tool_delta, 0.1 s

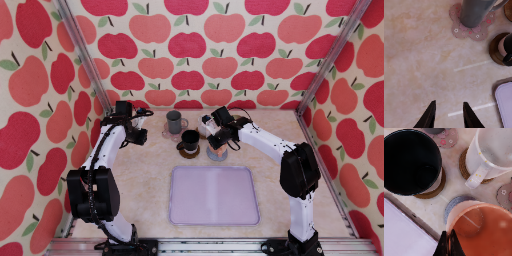R 96 760 549, -29 89 36, 78 0 63, 6. L -223 704 531, 13 88 45, 96 -1 -27, 35. Camera 882, 0 77 64, 100 0 0

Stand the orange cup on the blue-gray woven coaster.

R497501509501501500494 L500500500500500500499
